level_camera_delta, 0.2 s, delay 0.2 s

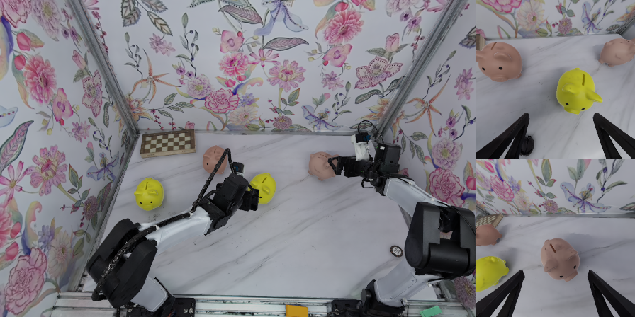R 365 735 595, -36 52 78, 93 25 26, 92. L 5 755 482, 30 60 74, 95 -13 -28, 93. Camera 884, -1 77 64, 100 1 0

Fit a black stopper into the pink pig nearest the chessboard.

R507508504526461490501 L464538481454488513501
